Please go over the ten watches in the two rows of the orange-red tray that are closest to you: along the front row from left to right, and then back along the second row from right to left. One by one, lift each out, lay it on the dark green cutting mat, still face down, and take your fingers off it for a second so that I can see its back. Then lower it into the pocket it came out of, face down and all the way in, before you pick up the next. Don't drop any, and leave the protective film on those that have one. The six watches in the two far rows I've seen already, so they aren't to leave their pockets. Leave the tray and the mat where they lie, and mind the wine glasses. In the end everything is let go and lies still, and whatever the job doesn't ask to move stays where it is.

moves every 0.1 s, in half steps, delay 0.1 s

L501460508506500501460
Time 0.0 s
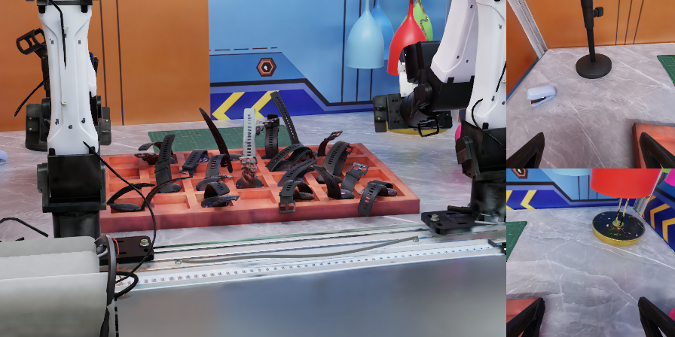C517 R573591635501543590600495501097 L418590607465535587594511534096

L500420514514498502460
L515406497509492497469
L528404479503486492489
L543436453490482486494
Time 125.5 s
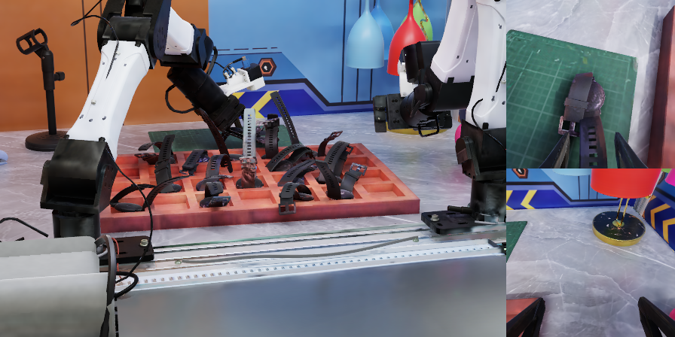C517 R573591635501543590600495502096 L500606646562572532546499411047

L500494502
L500494502
L500494502
L500494502
L500494502
L500494502
L500494502
L500494502
L500494502
L500494500
L502494500
L502494500
L502496500
L502496500
L502496500500500500468
L502496500500500500468
L500496500502500500484
L500496500500500500495
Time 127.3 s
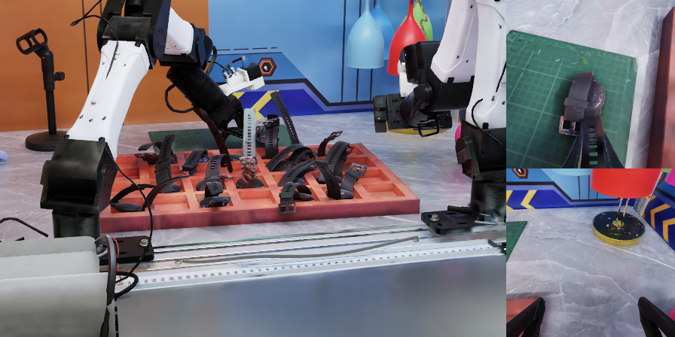C517 R573591635501543590600495502096 L500606646562572532546499411020

L500496500500500500495
L500498500500500500495
L505452507508500499505
L512408514517500497500
L515366507519500497500
L521334498519500497500
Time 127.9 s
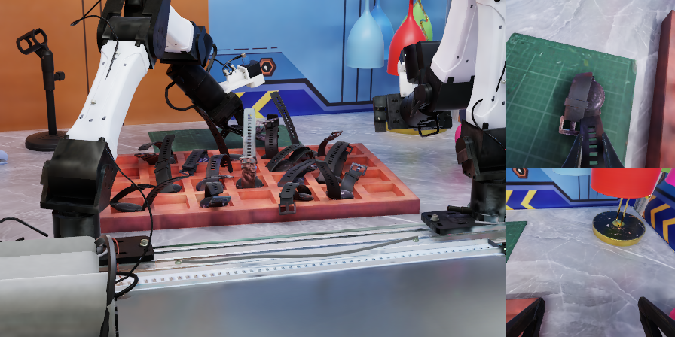C517 R573591635501543590600495502096 L500603646562572532546500411020

L517360493514500498500
L513362482509498497500
L514376468500496500500
L516374456496492501500
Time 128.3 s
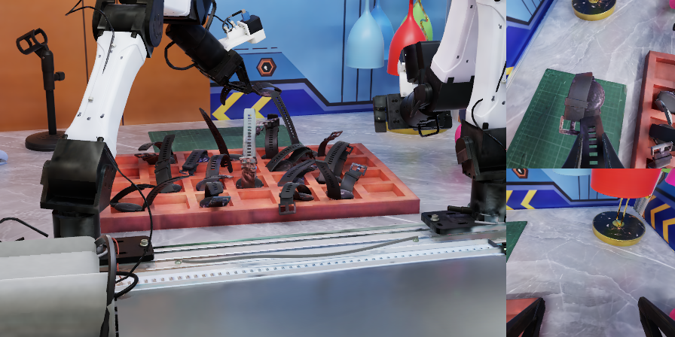C517 R573591635501543590600495502096 L501581647563567539546507412020

L519358449496490501500
L526362433498486502500
L532372424498482500500
L535414415496478501500
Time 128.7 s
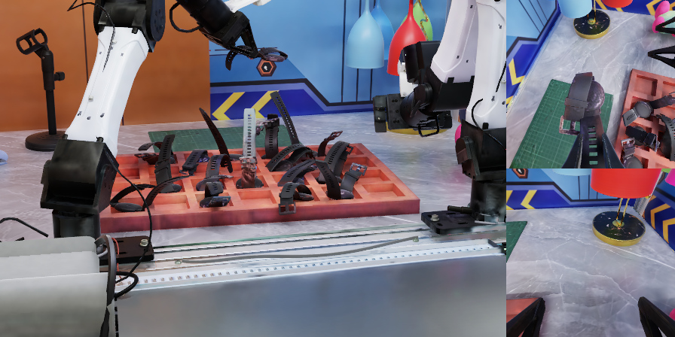C517 R573591635501543590600495502096 L505561642563567541550506413020

L539452415494476501500
L542490424494474501500
L542506436498472500500
L542512446502472498500
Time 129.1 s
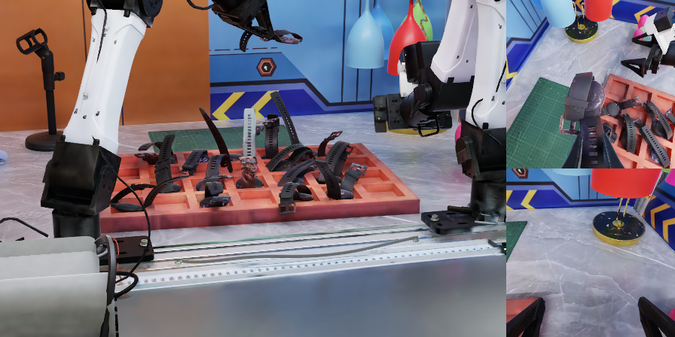C517 R573591635501543590600495502096 L512553626559569541556502417020

L541506450509470495500
L542500455511470494500
L542498455513470494500
L544496457514470492500
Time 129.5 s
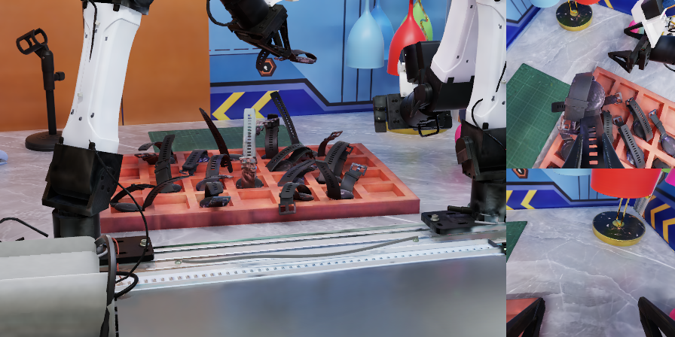C517 R573591635501543590600495502096 L519559613554572544563500422020

L542500455514470492500
L541504454511470494500
L541504454509470494500
L539504454510468492500
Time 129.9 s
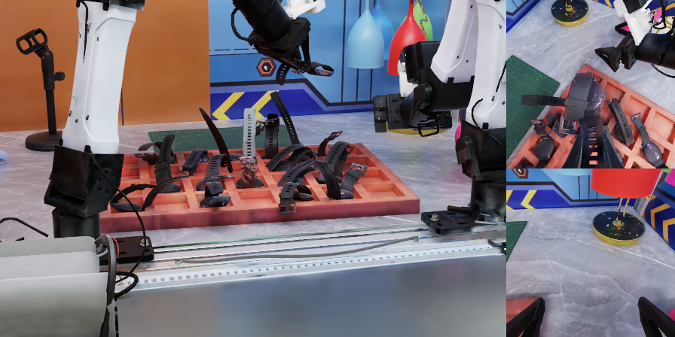C517 R573591635501543590600495502096 L527563602550572549569501428020

L537506452510468492500
L535508449509468494500
L535506451509468494500
L532516455509468495500
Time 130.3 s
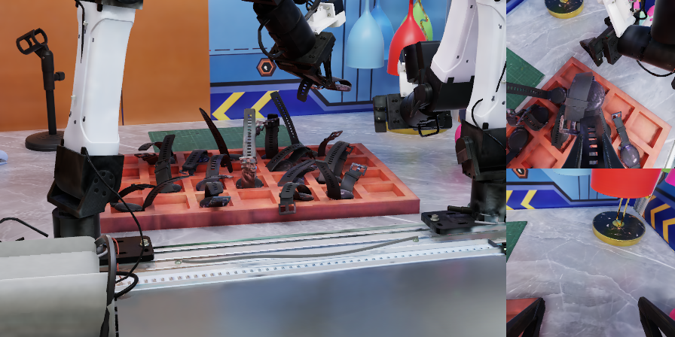C517 R573591635501543590600495502096 L535568591546572552575500434020

L530524458507468497500
L527532462506468499500
L527542462504470501500
L528552458504470503500
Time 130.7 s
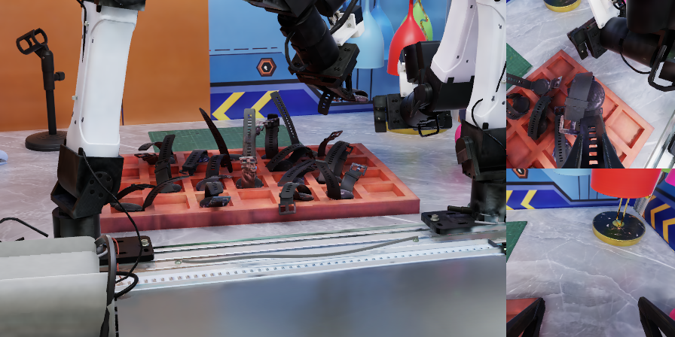C517 R573591635501543590600495502096 L542570581542571556580500441020

L529560452503470505500
L528556446505468505500
L526550446505468505500
L523548447506464503500
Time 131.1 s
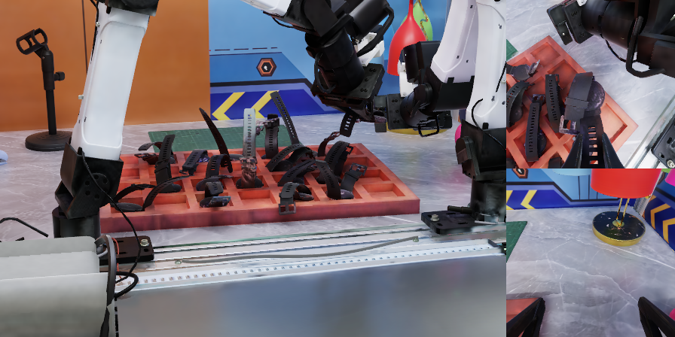C517 R573591635501543590600495502096 L550578571537573558585500447020

L524542454508462503500
L520544465510460502500
L512544476510462502500
L500544486510464502500
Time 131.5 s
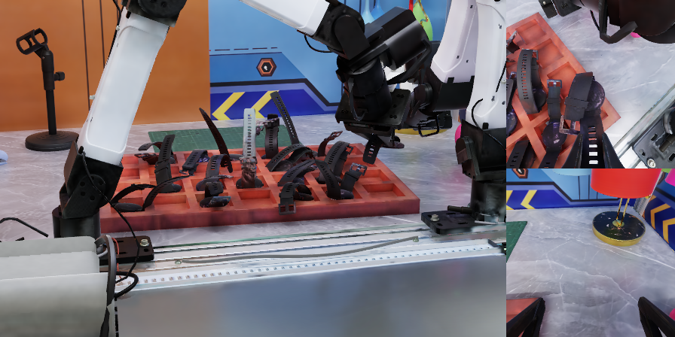C517 R573591635501543590600495502096 L556585561529574561590500457020

L492530499510472504500
L489524504511478504500
L486522508513482504500
L489524506513486504500
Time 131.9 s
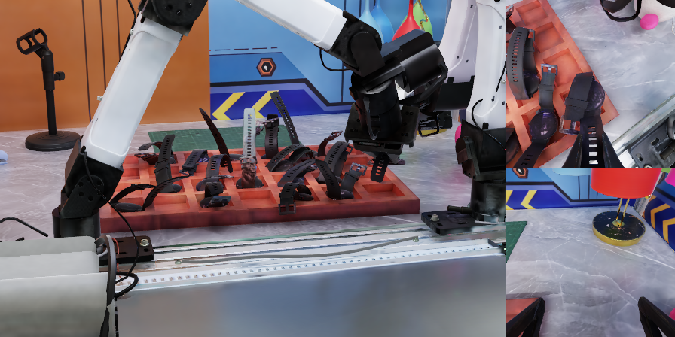C517 R573591635501543590600495502096 L557590559523574563594499466020

L489528502513488506500
L489526504511490506500
L487526506511492508500
L483526507511492508500
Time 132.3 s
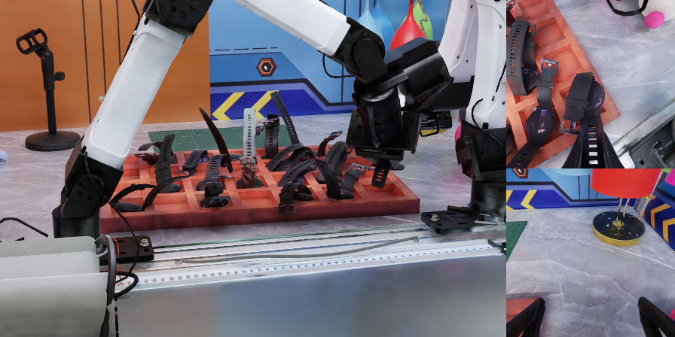C517 R573591635501543590600495502096 L557592558522574564595499469020

L481530507512494510500
L479534506512494512500
L479532506512494512500
L481526505512494510500
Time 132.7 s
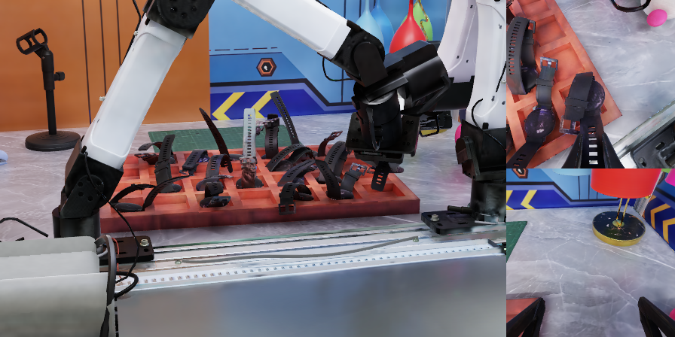C517 R573591635501543590600495502096 L556594558521574564595499469020

L481522505512494510500
L483520505510494510500
L483520505510494510500
L483518505510494510500
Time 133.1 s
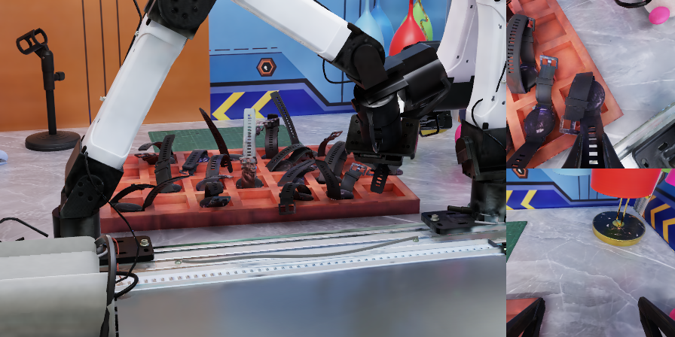C517 R573591635501543590600495502096 L556594558520574564595500470020

L483516505511496508500
L487510506509496506500
L493502507506496503500
L499496506
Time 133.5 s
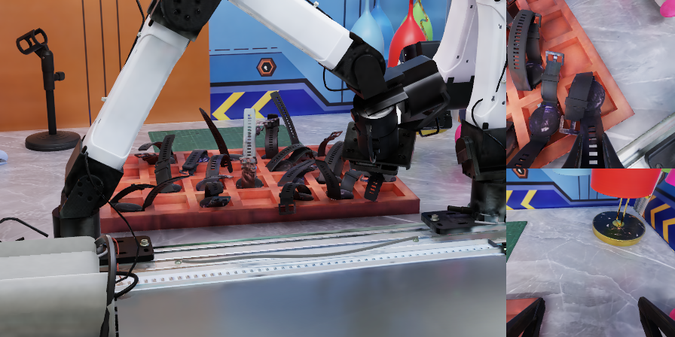C517 R573591635501543590600495502096 L554597558516572567596505471020

L502494502
L504494503
L504494501
L504494501
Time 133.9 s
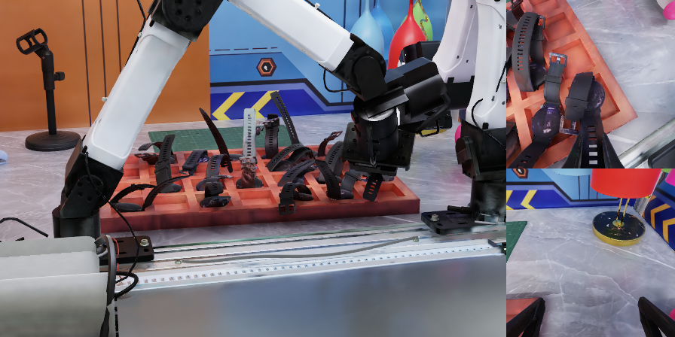C517 R573591635501543590600495502096 L554597559515572568596506472020

L504494501
L504496501
hold
hold
hold
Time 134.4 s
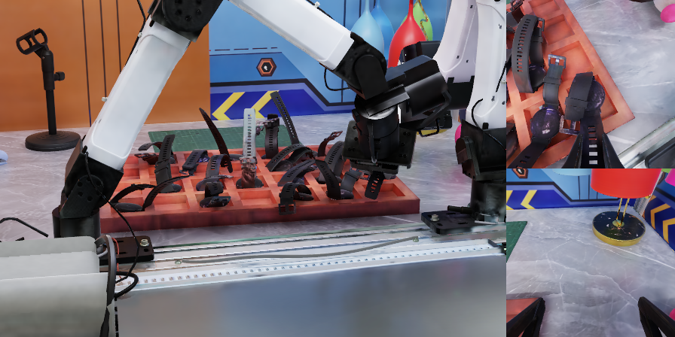C517 R573591635501543590600495502096 L554597559516571568596505472020

hold
L503490492501506496500
L506480489502510490500
L504494490501508494500
L500508490500508498500
L504510490500508500500
L502512490500508500500
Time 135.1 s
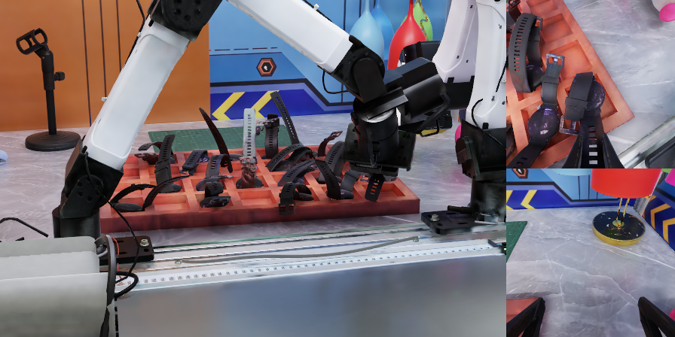C517 R573591635501543590600495502096 L554597559517571568596504471020

L499518492498506502500
L497524491498506502500
L497528491497506504500
L495532491497506504500
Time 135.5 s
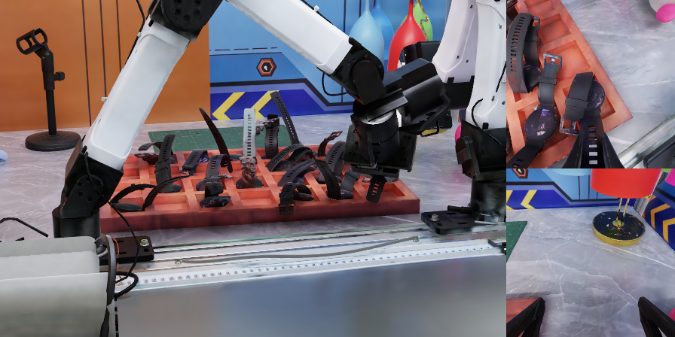C517 R573591635501543590600495502096 L555598558519570569596503471020

L495534491497506504500
L495536491497506504500
L497532491497506504500
L497526491497506504500
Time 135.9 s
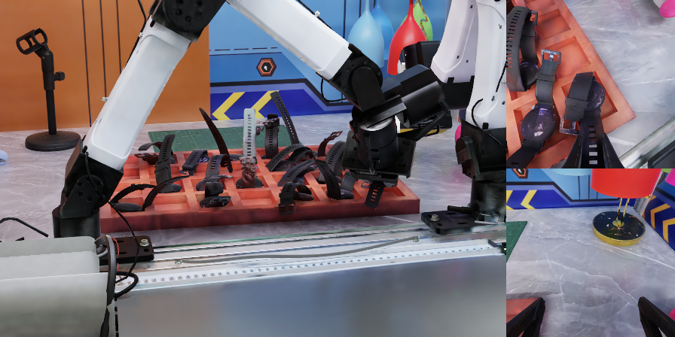C517 R573591635501543590600495502096 L555600558518570569596503471020

L497522491497506504500
L495520491497506504500
L495520491497506504500
L495520491497506506500
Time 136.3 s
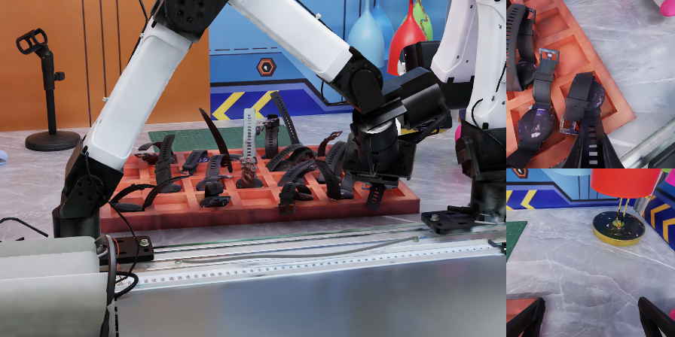C517 R573591635501543590600495502096 L555601558519570569596503471020

L497516493497504504500
L499508494
L499504496
hold
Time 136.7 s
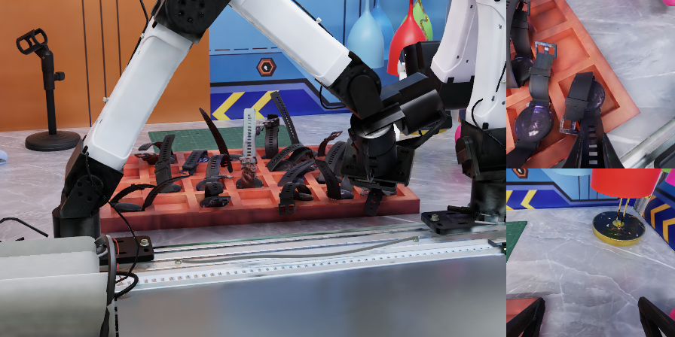C517 R573591635501543590600495502096 L554603557519571567595504469020

hold
hold
hold
L500498502500500500527
L500498502500500500527
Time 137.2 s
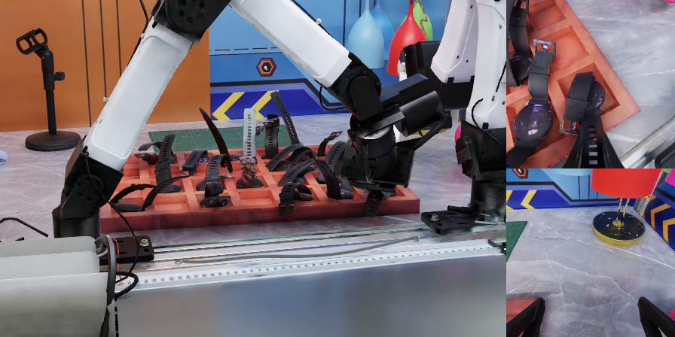C517 R573591635501543590600495502096 L554603557519572567595504469025

L500498502500500500516
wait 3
L508460503501500492500
L518420503503498484500
L502384511503498484500
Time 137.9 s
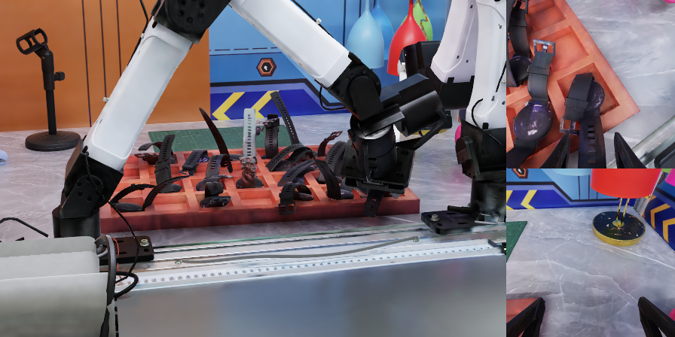C517 R573591635501543590600495502096 L554603557519572567595505468045

L489352518501498484500
L469350535500500488500
L456368553497502493500
L444412565
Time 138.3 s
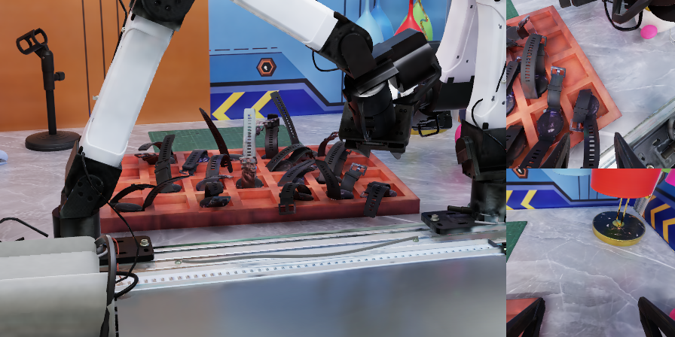C517 R573591635501543590600495502096 L554585559524569568595498468045

L442444563495504505500
L445468557495508507500
L444480553495508507500
L446490555491512505500
